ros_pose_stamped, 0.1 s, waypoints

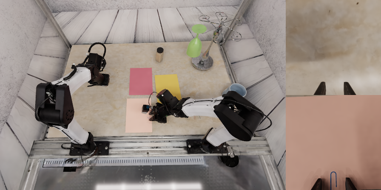R 166 -24 15, 2 62 -78, 100 -4 -1, 33. L 372 253 64, 33 -4 -94, -13 -99 0, 22. Camera -122 9 825, 47 1 -88, -1 -100 -2
right_pose: {position: {x: 0.1659, y: -0.0243, z: 0.0155}, orientation: {x: -0.681, y: -0.654, z: -0.235, w: 0.230}}
right_gripper: {position: 0.0329}
left_pose: {position: {x: 0.3718, y: 0.2526, z: 0.0644}, orientation: {x: 0.983, y: -0.065, z: 0.169, w: 0.009}}
left_gripper: {position: 0.0225}

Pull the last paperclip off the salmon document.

right_pose: {position: {x: 0.1624, y: -0.0325, z: 0.0062}, orientation: {x: -0.689, y: -0.650, z: -0.229, w: 0.225}}
right_gripper: {position: 0.0335}
left_pose: {position: {x: 0.3713, y: 0.2527, z: 0.0641}, orientation: {x: 0.983, y: -0.067, z: 0.170, w: 0.010}}
left_gripper: {position: 0.0217}
